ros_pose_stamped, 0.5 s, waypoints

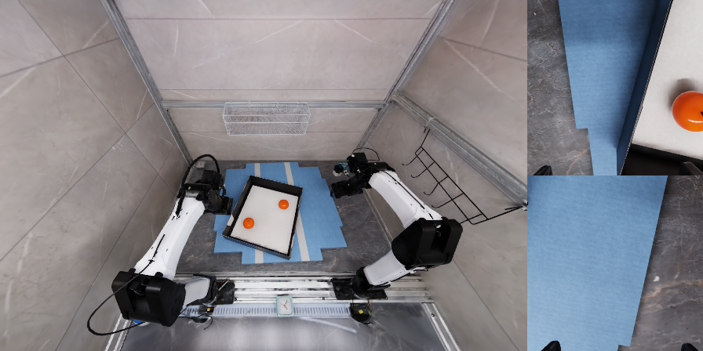R 363 -293 170, 25 4 -97, 19 -98 1, 78. L 287 267 185, 28 -2 -96, -7 -100 0, 77. Camera -42 90 799, 64 -2 -77, -3 -100 0
right_pose: {position: {x: 0.3630, y: -0.2931, z: 0.1704}, orientation: {x: -0.987, y: -0.094, z: -0.128, w: 0.008}}
right_gripper: {position: 0.0777}
left_pose: {position: {x: 0.2866, y: 0.2668, z: 0.1851}, orientation: {x: 0.989, y: -0.035, z: 0.143, w: 0.004}}
left_gripper: {position: 0.0767}

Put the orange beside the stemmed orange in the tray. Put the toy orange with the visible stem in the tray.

right_pose: {position: {x: 0.3552, y: -0.2868, z: 0.1824}, orientation: {x: -0.984, y: -0.117, z: -0.136, w: 0.016}}
right_gripper: {position: 0.0779}
left_pose: {position: {x: 0.2857, y: 0.2664, z: 0.1849}, orientation: {x: 0.989, y: -0.035, z: 0.141, w: 0.005}}
left_gripper: {position: 0.0774}
